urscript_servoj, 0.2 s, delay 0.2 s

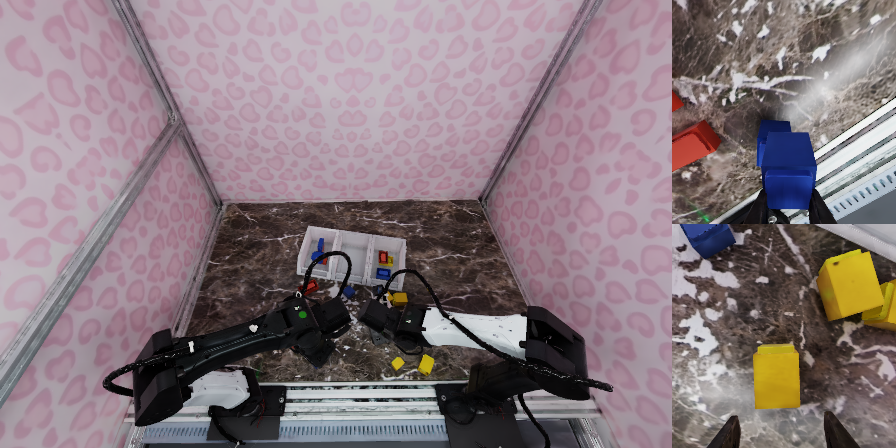R joints 64 84 47 -36 20 46, 181 -69 54, 41 9 -91, 25 -97 1, 53. L joints -63 72 53 -66 1 -24, 95 116 101, 2 -8 -100, -62 -78 5, 24. Camera -116 58 889, 64 1 -77, -1 -100 -1
servoj([1.1104, 1.4612, 0.8271, -0.6345, 0.3458, 0.7961]) # right
rq_move(107) # right
servoj([-1.0947, 1.2520, 0.9295, -1.1576, 0.0146, -0.4131]) # left
rq_move(187) # left

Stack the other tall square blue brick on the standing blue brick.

servoj([1.1157, 1.4614, 0.8291, -0.6330, 0.3410, 0.7969]) # right
rq_move(104) # right
servoj([-0.9437, 1.3857, 1.0170, -1.1479, -0.0193, -0.1700]) # left
rq_move(255) # left
